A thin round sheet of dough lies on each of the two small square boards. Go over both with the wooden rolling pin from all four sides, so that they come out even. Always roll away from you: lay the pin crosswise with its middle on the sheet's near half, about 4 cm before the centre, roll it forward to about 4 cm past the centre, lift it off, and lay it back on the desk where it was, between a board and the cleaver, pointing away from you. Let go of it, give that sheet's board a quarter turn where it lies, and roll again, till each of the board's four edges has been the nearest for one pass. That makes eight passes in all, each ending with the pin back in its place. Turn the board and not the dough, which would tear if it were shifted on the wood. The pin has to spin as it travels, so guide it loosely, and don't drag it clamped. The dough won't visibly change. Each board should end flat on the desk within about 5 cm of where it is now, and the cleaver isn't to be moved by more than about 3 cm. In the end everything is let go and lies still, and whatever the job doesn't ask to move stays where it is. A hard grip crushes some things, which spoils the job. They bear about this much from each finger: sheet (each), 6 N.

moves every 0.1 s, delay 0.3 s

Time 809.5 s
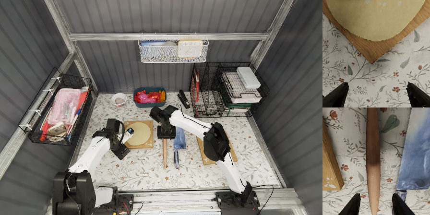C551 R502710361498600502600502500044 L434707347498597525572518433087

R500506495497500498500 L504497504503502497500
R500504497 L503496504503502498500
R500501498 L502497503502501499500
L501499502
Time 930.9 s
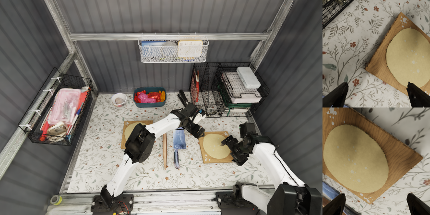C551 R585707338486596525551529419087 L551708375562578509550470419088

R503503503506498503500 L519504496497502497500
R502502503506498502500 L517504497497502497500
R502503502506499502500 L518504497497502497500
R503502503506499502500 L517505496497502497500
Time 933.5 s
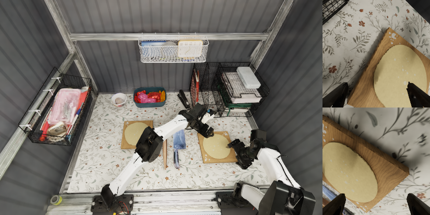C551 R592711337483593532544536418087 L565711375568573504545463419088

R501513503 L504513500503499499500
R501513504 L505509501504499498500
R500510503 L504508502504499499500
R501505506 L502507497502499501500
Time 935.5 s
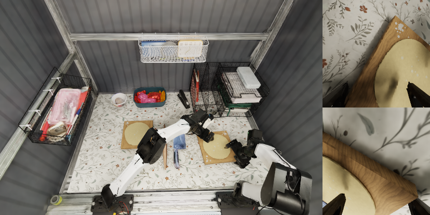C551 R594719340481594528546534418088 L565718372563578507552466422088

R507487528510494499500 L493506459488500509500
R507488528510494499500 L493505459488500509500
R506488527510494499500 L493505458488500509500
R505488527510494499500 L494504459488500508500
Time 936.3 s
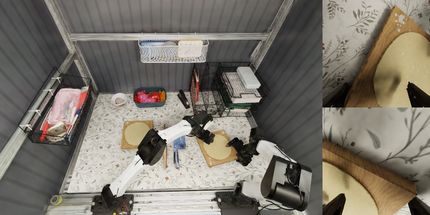C551 R597719343481594528552534421088 L563719368556583508560466428088

R503490526509494501500 L497501459489500506500
R502490526509494501500 L498500459489500505500
R502490525508494501500 L498499460490500504500
R501490525508494501500 L499498461490500504500
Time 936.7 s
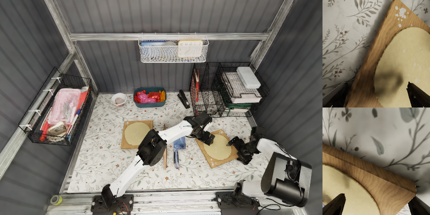C551 R598719344480594527554534423088 L561720366552585507565466432088

R501491524508494501500 L500497463490500503500
R500492523508495501500 L501497465491500503500
R500492523508495501500 L501497465491501503500
R500492524508495501500 L500497464491501503500
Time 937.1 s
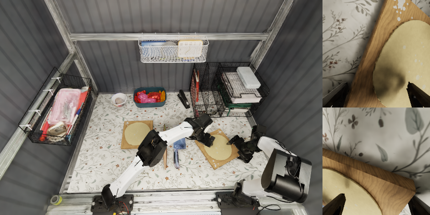C551 R599719346480594528556534425088 L560721363549587506568465435088

R501492525508495501500 L501497464491501503500
R500492525508494501500 L501497463491500503500
R500492525508494501500 L501497463491500503500
R499492525508494501500 L501498463491501502500
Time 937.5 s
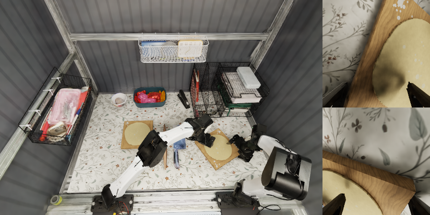C551 R600719348479594528558534426088 L560720361548587506571465439088

R499493525508494501500 L501497463491501502500
R498493524508494501500 L502498464492501502500
R497493524508494501500 L502498465492500502500
R497493524508494502500 L502498465492500502500
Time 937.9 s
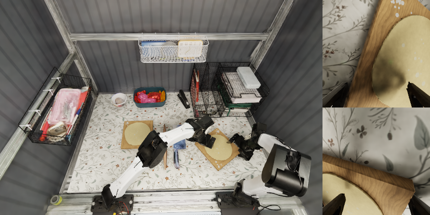C551 R601719350479594528561534428088 L560720359547588505573465442088

R496493524507494502500 L502498465492500502500
R495493524507494502500 L503498465492501501500
R495493524507494502500 L503498465492501501500
R494494523507494502500 L503498466492501501500
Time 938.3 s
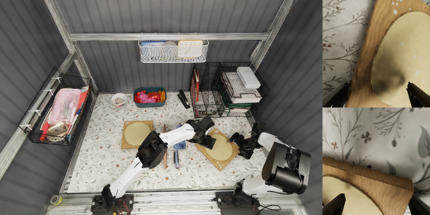C551 R602719351479594528563535430088 L560720358545589506576465445088

R493494523507493502500 L503498467492500501500
R493494519506494502500 L500498472493501501500
R494494516505495502500 L498497476494502501500
R495494513504496502500 L496497480495503502500
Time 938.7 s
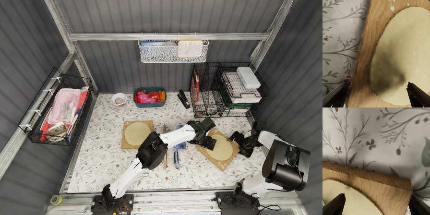C551 R603719354479593529565535432088 L560720356545589506578464448088

R496494511503496502500 L495497484495503502500
R497494510503496501500 L493496487496503502500
R498494509502497501500 L491496489496503502500
R499494508502497501500 L490495491496503503500
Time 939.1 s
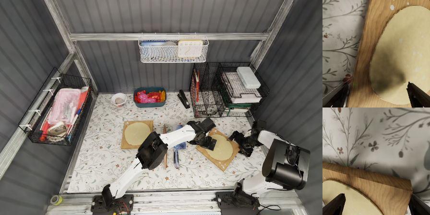C551 R603719354479593529566535434088 L560720355544589506578464449088

R500494507 L489495494497503503500
R501494506 L487495496497503503500
R500495505501498501500 L488494499499502503500
R500495505 L489494498499502503500
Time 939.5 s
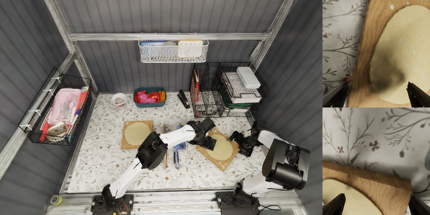C551 R603719354479593528567535435088 L559720355544590504578464449088

R500495506 L490495499499502503500
R500495506 L491495499
R500495506 L492494500
R500495506 L493494502
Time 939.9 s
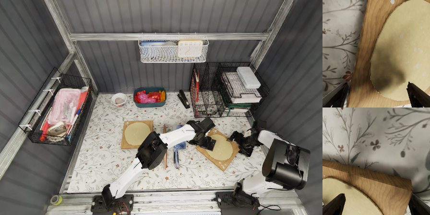C551 R603719354478593528568535436088 L559720354544590502578464449088

R500496505 L494494503
R500497504 L495494503
R500498503 L495494503
R499499503 L497494502
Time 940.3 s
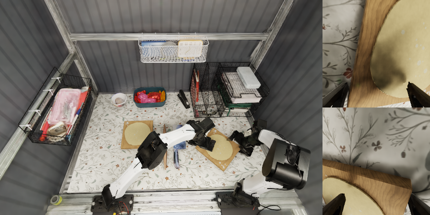C551 R603718354478593528568535436088 L558720353542591501578464448088

R499499502 L499494501
R500499502 L499494501
R500499502 L500494501
R500499502 L501494501
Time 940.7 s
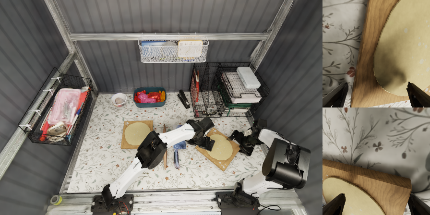C551 R603718355477593528568535436088 L557720354542591500578465448088

L501495501
L501497501
hold
hold
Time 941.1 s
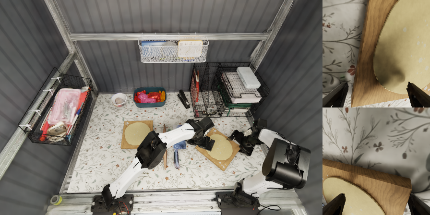C551 R603718355477593528568536436088 L556720354542591500578465448088

L501503500
L501503500
L501503500
L501502500
